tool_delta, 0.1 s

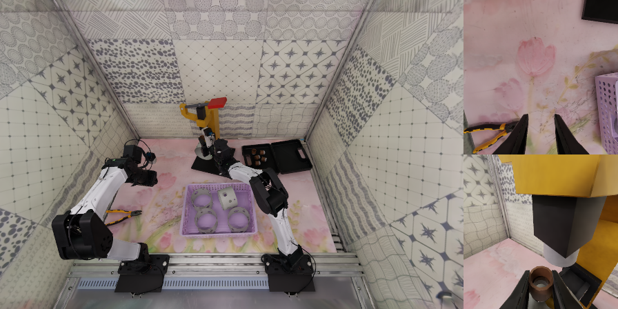R -146 663 643, -61 4 79, 79 -1 61, 27. L -376 741 436, 6 95 32, 99 -1 -14, 33. Camera 895, 0 78 63, 100 -1 0

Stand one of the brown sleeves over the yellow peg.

R511512496496502500473 L500500500500500500499
